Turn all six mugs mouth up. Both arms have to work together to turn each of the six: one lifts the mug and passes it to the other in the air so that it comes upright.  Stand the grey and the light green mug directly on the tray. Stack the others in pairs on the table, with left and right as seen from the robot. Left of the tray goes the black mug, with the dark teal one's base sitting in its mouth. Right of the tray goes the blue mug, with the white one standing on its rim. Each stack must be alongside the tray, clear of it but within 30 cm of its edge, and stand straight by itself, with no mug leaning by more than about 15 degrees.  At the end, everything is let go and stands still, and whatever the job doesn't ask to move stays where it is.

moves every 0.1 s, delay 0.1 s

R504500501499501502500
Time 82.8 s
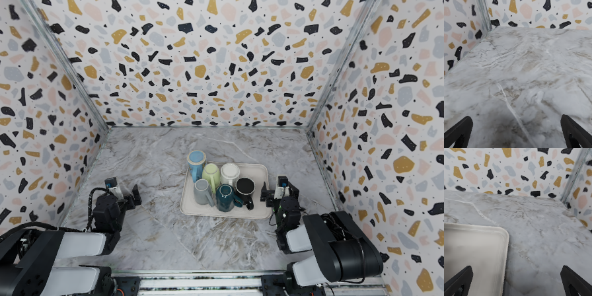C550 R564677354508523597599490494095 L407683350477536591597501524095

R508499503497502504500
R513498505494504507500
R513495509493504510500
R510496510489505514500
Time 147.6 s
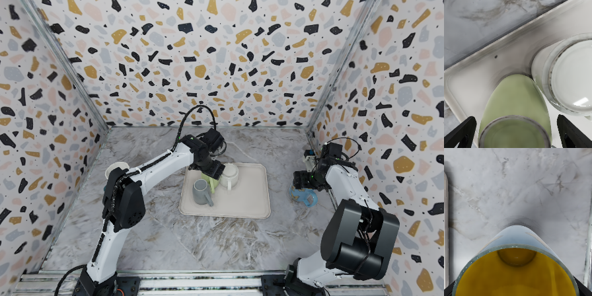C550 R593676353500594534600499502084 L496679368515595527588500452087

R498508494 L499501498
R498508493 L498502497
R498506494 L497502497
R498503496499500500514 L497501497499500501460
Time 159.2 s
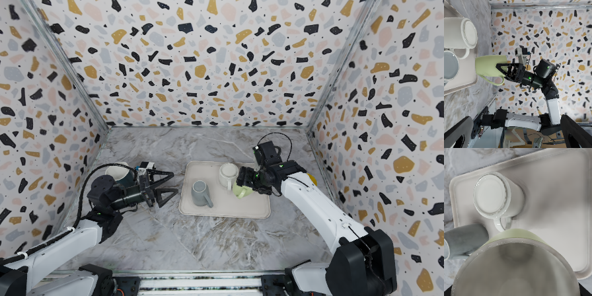C550 R532665345473590535594532489081 L470642333593501536500400504094

R517513492497495483490 L500498500
R516514491496495484490 L500498500
R514514490495496486490 L500498500
R512513490495497488490
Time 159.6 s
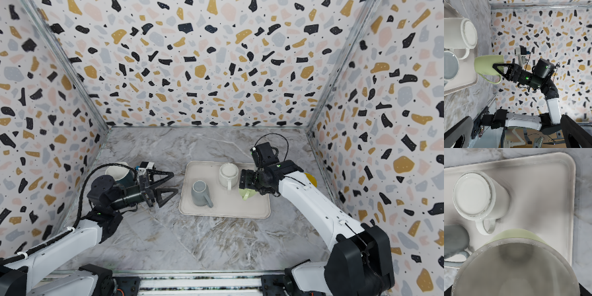C550 R537667346485592537598518495081 L470642333593501536500400503094

R511512490494497488490
R511513489494496488490
R512514489493496487490
R512512489494496487490
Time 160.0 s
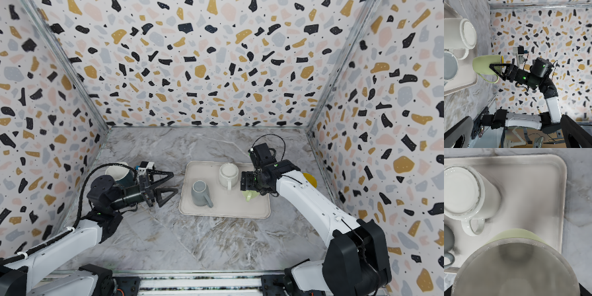C550 R539669346493593536600509498081 L470642333593500536499400503094

R510510489494497490490
R508508489494499493490
R506506489494500495490
R505506488494500496490
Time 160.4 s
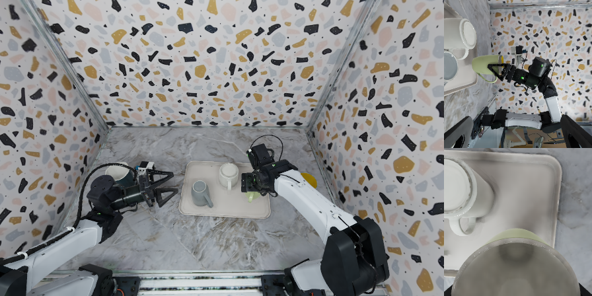C550 R540671347498593536600502501081 L470642333593500536499400503094

R505506488494501496490
R504505489495501497490
R504505490495501497490
R503504493496501498490
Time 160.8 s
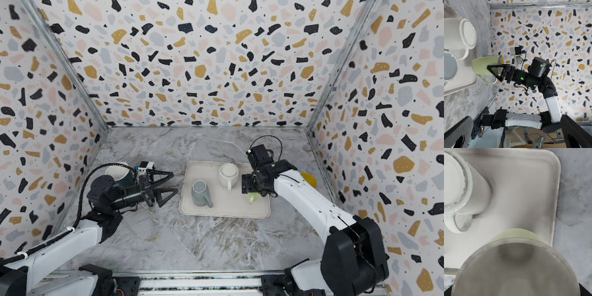C550 R541671345500594533600500502081 L470642333593500536499400503094

R502502496
hold
hold
R499498501
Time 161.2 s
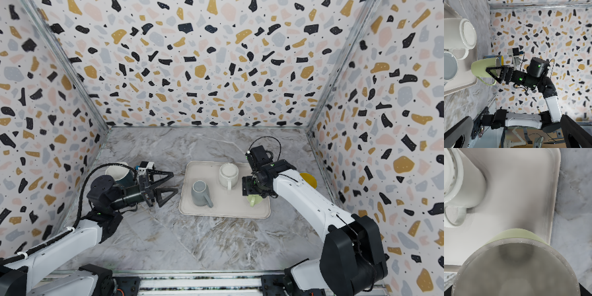C550 R542673343502595530600498502081 L470642333593500536499400503094

R499498501
hold
hold
hold
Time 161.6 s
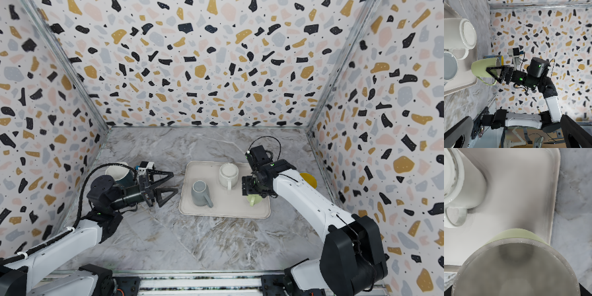C550 R542672343502595530600498501081 L470642333593500536499400503094

R500504501 L507503505501499503500
R500509501 L514507511501498506500
R499514501502500501490 L525512519502498512500
R500520500 L532517524503497515500
R501519498 L524517521502496514500
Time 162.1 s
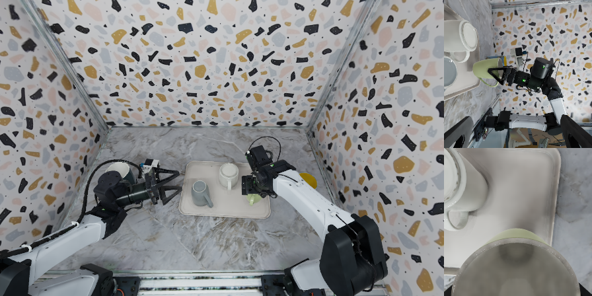C550 R542673344501595532600499501081 L475643336594505534505400500094

R500516499 L523521522503496516500
R500515501502499501490 L525523524503496519500
R500515500 L525520523504497518500
R501515498 L528522522504498521500
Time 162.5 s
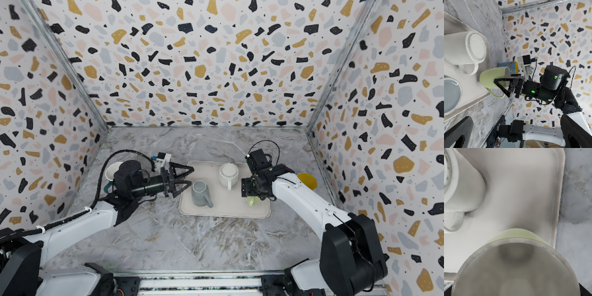C550 R541676344501595533600499501081 L482646342592515536517402496094

R500511499 L527525523504498524500
R500509499 L521522519503498521500
R501508498 L520524518503499523500
R501508497 L519528518503499525500
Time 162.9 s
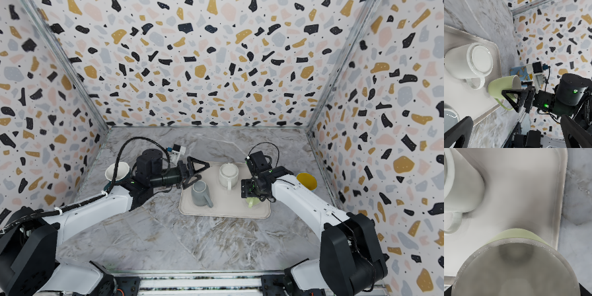C550 R541678344500594534600499501081 L493650350588530537536407489094

R501509497499500500514 L524528520504500528500
R501509496499500500514 L524529519505500530500
R501498497499499500513 L519530517505500532500
R502488496 L515531516505500533500
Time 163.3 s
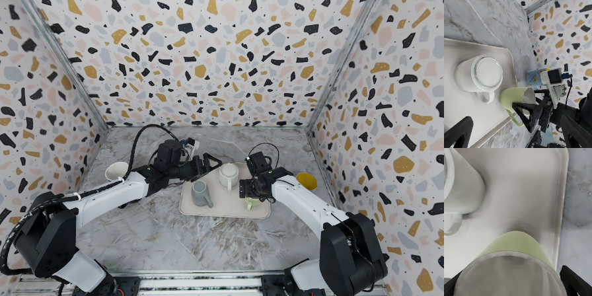C550 R541679345500594535600500501093 L502654357580546538556419482094

R502473494498501503500 L512531514504500533500
R501458494499502506500 L509531512504501533500
R501463493499502506500 L502528506502500526500
R499466489498504512500 L500528504502501526500
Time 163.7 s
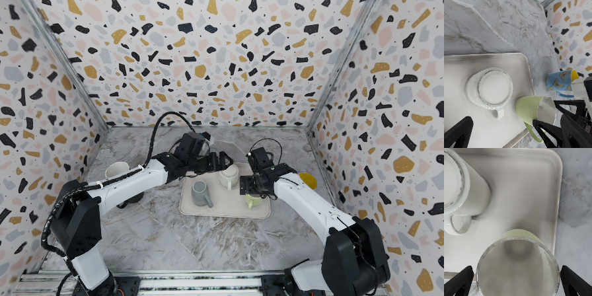C550 R541673345499593536600501501093 L509657362569561540572435476094

R498471484496505517500 L500528505503501528500
R496470483497506523500 L506526509505502530500
R492466485499506526500 L508527508506503532500
R487468486500505528500 L504529506505503533500
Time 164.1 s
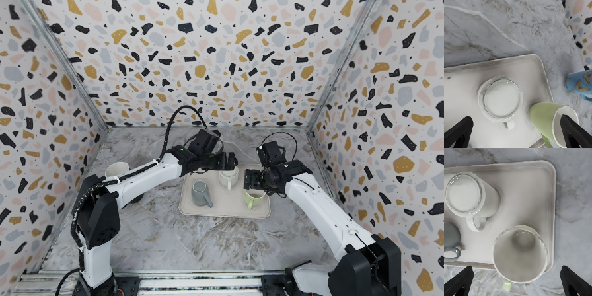C550 R542662344487591539599516495093 L513662367554572543584456469094

R484471487500504528500 L501529507505503534500
R482474488500504529500 L499528507504504534500
R481476488501503529500 L499527506504505534500
R480480489502502530500 L493524500501503527500
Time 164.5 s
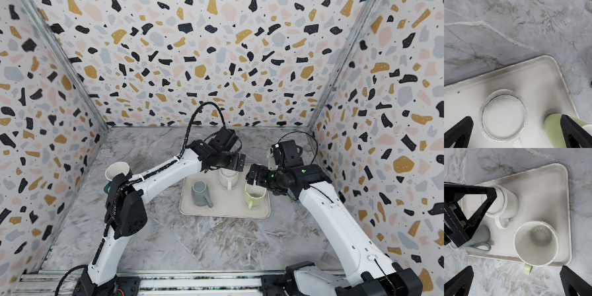C550 R540652342468584545591540490093 L520665372537580548590480462094

R480481489502501530500 L487522494499501521500
R479481491503501530500 L483519490497500515500
R478479493504500530500 L487512493498499510500
R477479494505499530500 L491510495499499508500
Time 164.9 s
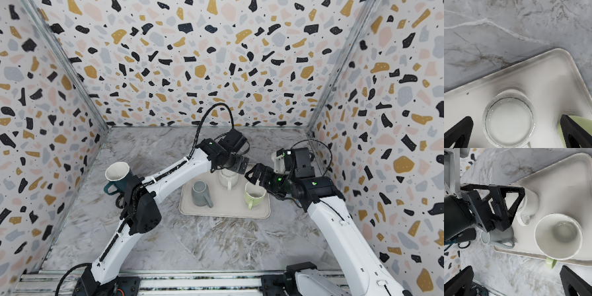C550 R537648339451572549577562488093 L519669372527584548591494459094

R478479495505498531500 L493509495499499507500
R479479496505498531500 L494508497499499505500
R480478496505497531500 L497506497499500503500
R481477497506496531500 L500505498
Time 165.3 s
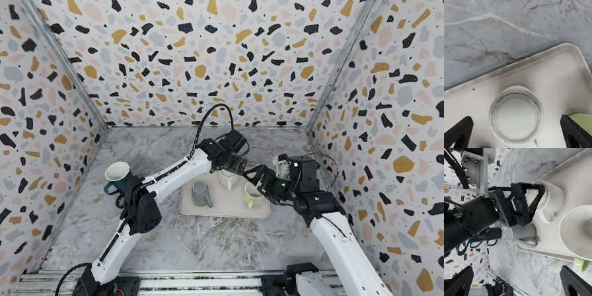C550 R532645337435554553558581489093 L517670372522585548592498460094

R484475497506495530500 L501503498
R487474496506494530500 L501503499
R489472495506493530500
R491471494506492528500
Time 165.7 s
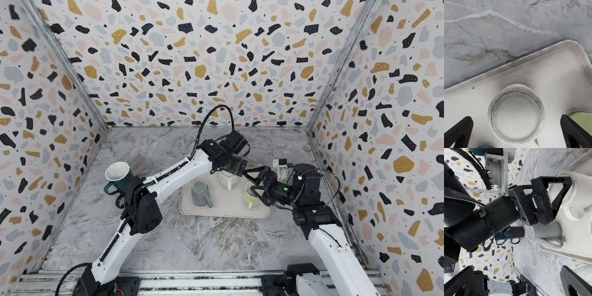C550 R529643337425536555537592491093 L517671371521586547591499460094

R493470493506490525500
R495470493506490521500
R495473492505490516500
R495478492504489512500
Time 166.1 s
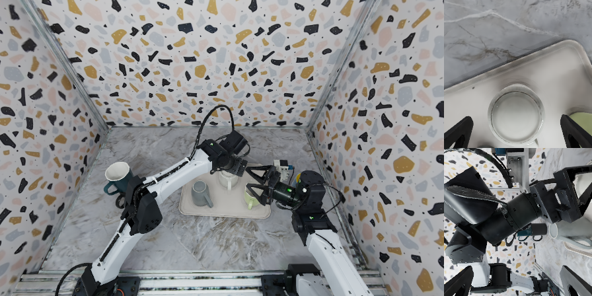C550 R528637336416513553512599495093 L517671371521586547591499460094

R496482491503489509500
R497486492502489508500
R497491492502492505500
R497495493501493503500
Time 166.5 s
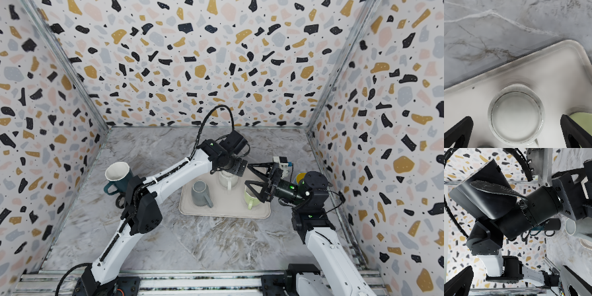C550 R527632336412503547502600498093 L517671371521586547591500460094

R498498493501495501500
R499500495500496501500
R500502496
R500502497
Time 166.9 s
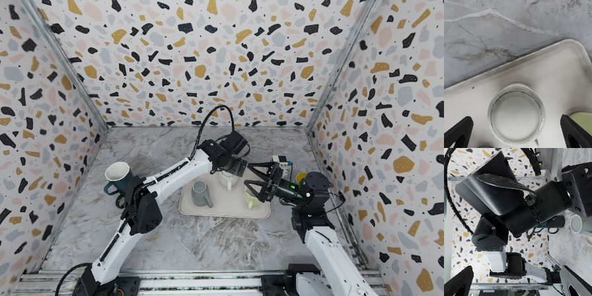C550 R527631335410501544500600499093 L517671371521586547591500460094

R500503497
R499502498
hold
hold
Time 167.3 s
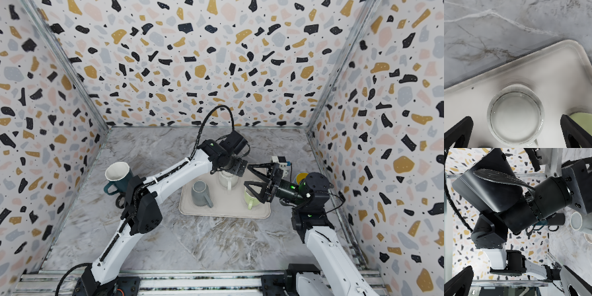C550 R527631334409501542500600499093 L517671371522586547591499459094

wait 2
L499506500499500501500
L499512500
L498519499499500502500
L498523499498500502500
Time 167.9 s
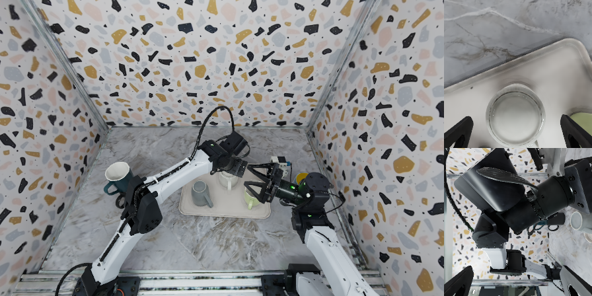C550 R527631334409501542500600499093 L517674371521586546591500459094

L500520501
L502517503
L502520503
L501520502
